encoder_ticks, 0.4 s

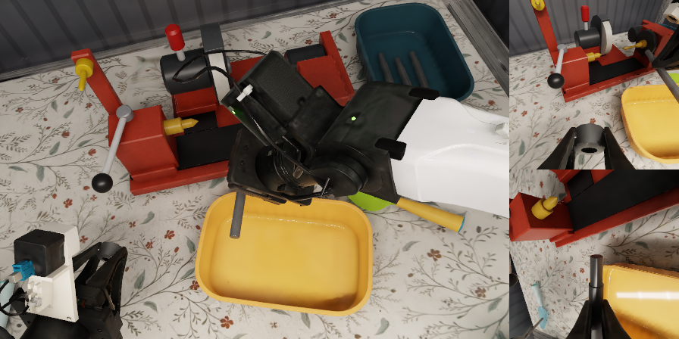R joints 41 93 72 -35 -2 66, 308 -19 153, 39 41 -83, -28 -80 -53, 12. L joints -40 34 21 -10 -14 -6, 236 162 176, 84 -38 -38, -42 -91 0, 28. Camera 61 -12 625, 48 -4 -88, -22 -97 -8
2516,3105,2868,1654,2028,2795,12,1599,2436,2283,1940,1888,1982,28

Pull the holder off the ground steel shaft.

2486,3158,2937,1524,1947,2529,0,1601,2440,2302,1926,1866,1976,15
